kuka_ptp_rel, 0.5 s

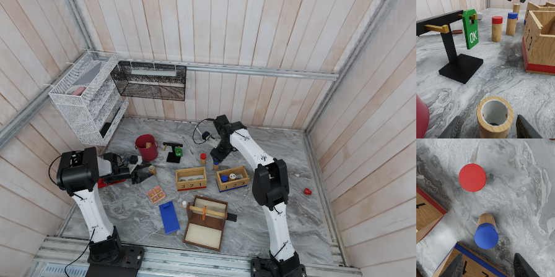R joints 28 130 120 -66 -6 -27, 429 -55 108, 15 21 -97, 83 -56 0, 49. L joints 22 122 54 -8 76 76, 370 275 36, 41 -88 -25, -91 -42 -1, 54. Camera -106 -41 880, 64 4 -77, 9 -100 2

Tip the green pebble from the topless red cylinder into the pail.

R: PTP_REL {A1 0.12, A2 0.03, A3 -1.62, A4 1.75, A5 -0.01, A6 0.15}
R: GRIP(50.0)
L: PTP_REL {A1 0.00, A2 0.00, A3 0.00, A4 -0.01, A5 0.10, A6 -0.12}
L: GRIP(20.0)
